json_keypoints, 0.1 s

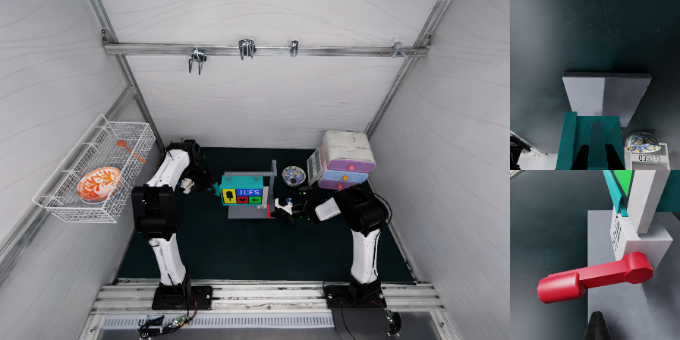R 316 -27 28, 4 94 -35, 100 -4 0, 0. L 369 229 147, -1 -42 -91, 100 1 -2, 10. Camera -125 64 865, 64 -2 -76, -1 -100 1
{"right": {"points": [312.0, -139.8, 69.3, 306.4, -26.9, 27.8, 326.4, -27.6, 27.8]}, "left": {"points": [370.9, 278.9, 255.9, 384.3, 228.9, 146.6, 354.3, 228.7, 147.1]}}

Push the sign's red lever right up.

{"right": {"points": [307.7, -126.2, 66.6, 301.1, -13.2, 25.7, 321.1, -13.9, 25.3]}, "left": {"points": [371.0, 278.9, 255.8, 379.3, 228.8, 146.6, 359.3, 228.7, 147.0]}}
